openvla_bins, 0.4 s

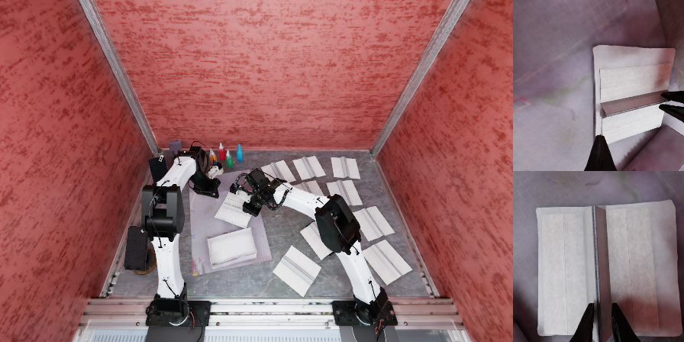R -44 158 975, -47 42 77, 38 -69 61, 14. L -169 103 973, 38 58 72, 87 5 -50, 0. Camera 891, 1 -63 -77

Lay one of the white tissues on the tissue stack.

129 128 129 130 130 129 37 145 135 133 128 129 129 0
